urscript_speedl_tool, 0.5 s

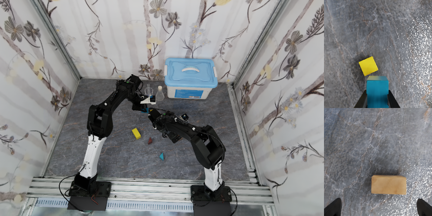R 95 899 425, 39 87 31, 55 5 -83, 94. L -85 906 573, 48 88 -7, -7 -4 -100, 24. Camera 974, 2 84 54, 100 -2 0

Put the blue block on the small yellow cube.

speedl(in_tool([0.001, 0.000, 0.000, -0.01, 0.01, -0.01]), a=5) # right
rq_move(0) # right
speedl(in_tool([-0.001, 0.003, 0.000, -0.01, -0.01, 0.00]), a=5) # left
rq_move(219) # left
